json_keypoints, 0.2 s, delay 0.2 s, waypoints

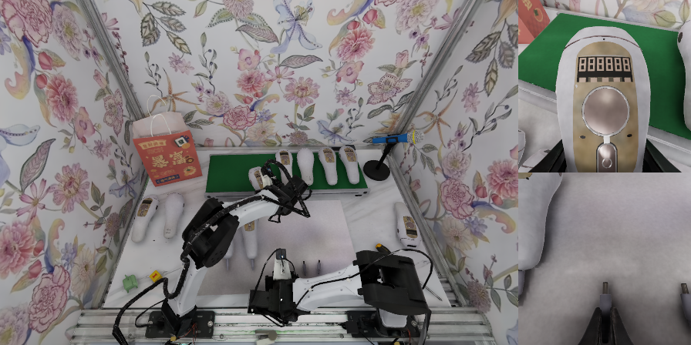R 148 -1 26, 74 1 -67, 3 -100 2, 9. L 422 48 99, 73 33 -60, 37 -93 -6, 58. Camera -136 62 875, 64 1 -76, 0 -100 -1
{"right": {"points": [58.9, -2.2, 105.6, 147.8, 13.2, 25.2, 148.7, -15.9, 25.8]}, "left": {"points": [334.3, 8.4, 170.9, 436.8, 11.9, 97.3, 407.5, 84.4, 101.6]}}

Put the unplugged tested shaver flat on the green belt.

{"right": {"points": [58.8, -3.0, 105.5, 147.9, 8.8, 25.3, 148.6, -11.2, 25.7]}, "left": {"points": [335.7, 8.0, 183.4, 435.1, 20.7, 112.3, 414.9, 70.2, 113.0]}}
